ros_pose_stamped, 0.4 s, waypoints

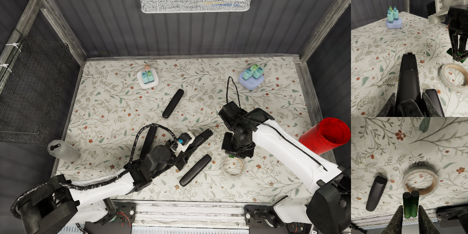R 207 -163 108, -8 5 -100, -30 -95 -3, 19. L 232 -9 123, 58 -70 -41, -77 -63 0, 32. Camera -1 -3 868, 42 7 -90, 2 -100 -6
right_pose: {position: {x: 0.2068, y: -0.1634, z: 0.1084}, orientation: {x: -0.987, y: 0.150, z: 0.044, w: 0.020}}
right_gripper: {position: 0.0187}
left_pose: {position: {x: 0.2319, y: -0.0091, z: 0.1226}, orientation: {x: 0.758, y: -0.359, z: 0.493, w: 0.231}}
left_gripper: {position: 0.0325}

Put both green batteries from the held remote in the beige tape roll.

right_pose: {position: {x: 0.1738, y: -0.1873, z: 0.0701}, orientation: {x: -1.000, y: -0.019, z: -0.012, w: 0.001}}
right_gripper: {position: 0.0000}
left_pose: {position: {x: 0.2317, y: -0.0088, z: 0.1221}, orientation: {x: 0.758, y: -0.360, z: 0.492, w: 0.231}}
left_gripper: {position: 0.0000}
